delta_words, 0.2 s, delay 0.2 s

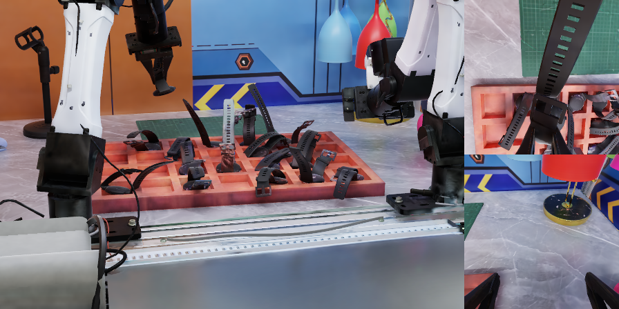R 289 389 1545, -5 40 92, 100 -4 7, 96. L -146 311 1490, 7 94 32, 97 -14 18, 19. Camera 471, 0 30 95, 100 0 0

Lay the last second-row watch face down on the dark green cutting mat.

R tipaway 0 L right 5 down 33 away 69 tipaway 3 tipright 1 close 5
